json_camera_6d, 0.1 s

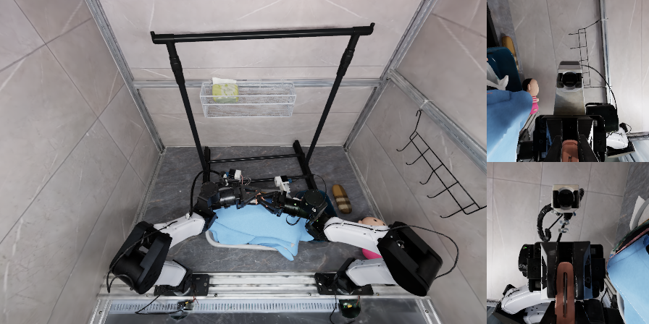R 60 136 727, -96 -22 15, 1 54 84, 14. L 52 112 742, 97 -21 14, 0 -54 -84, 11. Camera 890, -1 -65 -76
{"right": {"position": [0.060, 0.136, 0.727], "rotation": [0.267, -0.810, 0.522, 0.012, 0.544, 0.839], "gripper": 0.014}, "left": {"position": [0.052, 0.112, 0.742], "rotation": [-0.249, -0.814, 0.526, 0.003, -0.543, -0.840], "gripper": 0.011}}

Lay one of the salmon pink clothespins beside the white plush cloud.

{"right": {"position": [0.071, 0.139, 0.727], "rotation": [0.262, -0.809, 0.526, 0.022, 0.550, 0.835], "gripper": 0.033}, "left": {"position": [0.040, 0.110, 0.741], "rotation": [-0.267, -0.815, 0.515, 0.013, -0.537, -0.843], "gripper": 0.000}}
